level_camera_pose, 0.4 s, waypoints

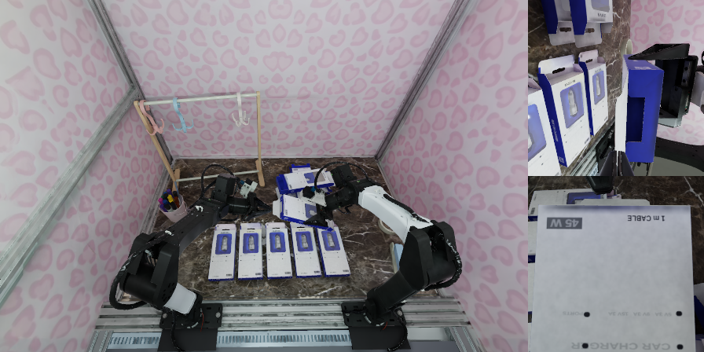R 159 711 423, -74 67 3, 4 0 100, 89. L 13 684 416, 92 38 11, 39 -92 0, 0. Camera 876, 0 77 64, 100 0 0
R540678356426567503504500600089 L503671354592538511539408500000

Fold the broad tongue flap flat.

R532678349426567495493501600087 L501678345588548498548412504000
